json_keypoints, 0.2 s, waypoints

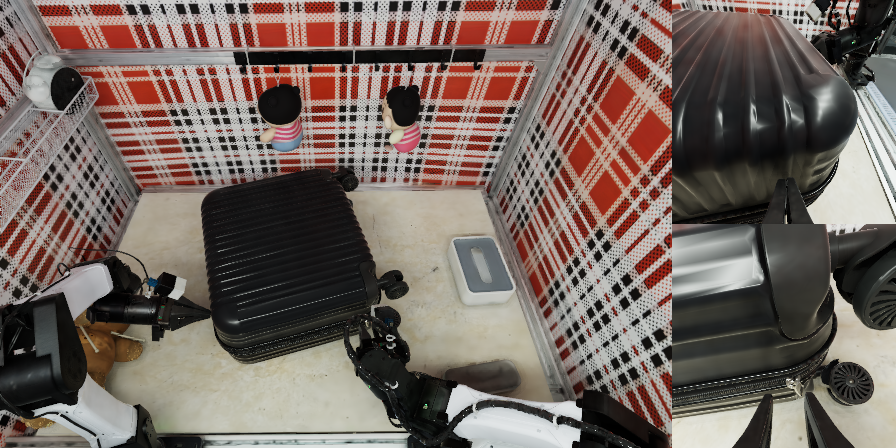R 217 -134 122, 89 22 -39, 18 -97 -13, 26. L 233 205 169, 7 -94 -32, -99 -9 5, 0. Camera -122 -67 885, 64 0 -77, -1 -100 -1
{"right": {"points": [109.6, -160.0, 169.3, 212.6, -111.4, 124.9, 220.9, -156.2, 118.9]}, "left": {"points": [224.8, 318.7, 207.4, 223.2, 204.6, 169.0, 243.1, 206.4, 168.0]}}

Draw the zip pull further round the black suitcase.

{"right": {"points": [119.9, -161.9, 162.8, 219.5, -107.5, 117.3, 229.3, -152.7, 108.9]}, "left": {"points": [224.8, 318.7, 207.3, 223.3, 204.5, 169.0, 243.2, 206.4, 168.0]}}
